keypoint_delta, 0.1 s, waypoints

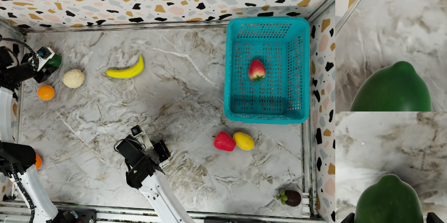R -149 821 -86, -7 99 12, 88 1 48, 72. L -578 830 268, 29 80 52, 61 27 -75, 55. Camera 854, -12 99 7, 99 12 0

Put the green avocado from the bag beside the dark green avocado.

R500489499497500498504500504 L497488495496498508504501496
